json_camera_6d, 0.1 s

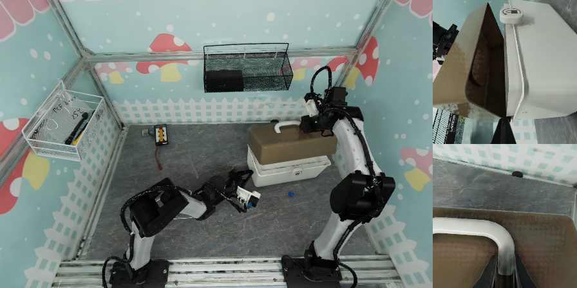R 359 -76 857, -13 4 99, 98 -16 14, 14. L 136 116 839, 80 -45 40, -2 63 77, 0. Camera 884, -1 -62 -78
{"right": {"position": [0.359, -0.076, 0.857], "rotation": [-0.160, -0.987, 0.016, 0.978, -0.156, 0.136], "gripper": 0.014}, "left": {"position": [0.136, 0.116, 0.839], "rotation": [0.601, 0.626, -0.496, -0.022, 0.634, 0.773], "gripper": 0.000}}

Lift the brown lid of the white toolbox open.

{"right": {"position": [0.361, -0.080, 0.852], "rotation": [-0.175, -0.984, -0.004, 0.977, -0.175, 0.126], "gripper": 0.000}, "left": {"position": [0.136, 0.116, 0.839], "rotation": [0.602, 0.625, -0.497, -0.022, 0.635, 0.772], "gripper": 0.000}}
